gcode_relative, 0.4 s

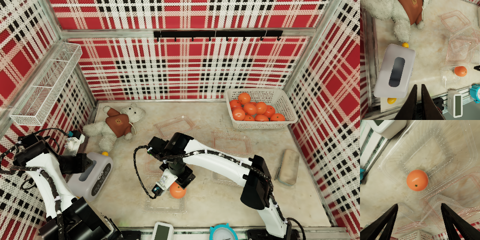R 199 64 138, 2 0 -100, 67 74 1, 83. L 229 402 210, 45 -28 -85, -7 -96 27, 10. Camera -120 55 890, 64 0 -77, -1 -100 0

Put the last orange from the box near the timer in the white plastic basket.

T1 G91 G1 X-1.1 Y0.5 Z-8.9 A-1.0 B0.5 C0.1 S84.1
T2 G91 G1 X0.0 Y0.0 Z0.0 A0.0 B0.0 C0.0 S10.0
